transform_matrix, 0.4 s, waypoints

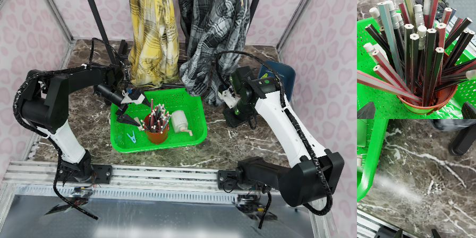R 180 -243 162, 11 7 -99, 50 -87 0, 31. L 214 94 128, -33 -81 -49, -93 36 2, 93. Camera -188 -47 857, 47 0 -88, 4 -100 2
right matrix: 0.860 0.499 0.110 0.180 0.494 -0.867 0.069 -0.243 0.130 -0.005 -0.992 0.162; gripper: 0.031
left matrix: -0.159 -0.932 -0.326 0.214 -0.460 0.362 -0.810 0.094 0.873 0.021 -0.487 0.128; gripper: 0.093

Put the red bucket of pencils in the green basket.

right matrix: 0.857 0.504 0.110 0.180 0.499 -0.864 0.066 -0.243 0.128 -0.002 -0.992 0.163; gripper: 0.032
left matrix: -0.103 -0.968 -0.229 0.226 -0.468 0.250 -0.848 0.135 0.878 0.020 -0.479 0.194; gripper: 0.094
